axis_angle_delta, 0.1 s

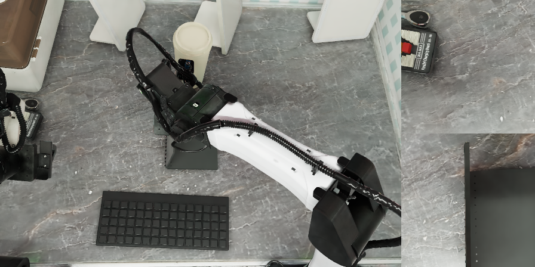R 325 -2 127, 39 13 -91, -2 -99 -15, 3. L 246 284 155, 55 -5 -84, -9 -100 1, 91. Camera -1 -1 851, 38 -7 -92, -1 -100 7

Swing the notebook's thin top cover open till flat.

right position: -0.1 -0.7 0.5; rotation: -0.59 -0.48 0.65 2.2; gripper: 0.0
left position: 0.1 -0.1 0.1; rotation: -0.24 -0.95 -0.18 0.8; gripper: 9.2
